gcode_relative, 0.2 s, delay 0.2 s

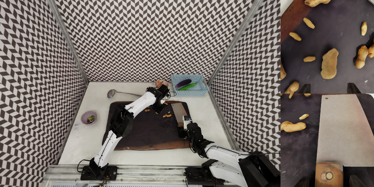R 278 -216 50, 79 11 -60, 14 -99 0, 54. L 388 -51 89, 19 -19 -96, -71 -70 0, 47. Camera -101 74 865, 63 0 -77, 1 -100 1

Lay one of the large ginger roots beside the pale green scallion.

T1 G91 G1 X0.1 Y0.8 Z7.6 A0.1 B0.0 C0.0 S53.8
T2 G91 G1 X0.0 Y0.0 Z-7.6 A-0.5 B0.0 C0.0 S45.1
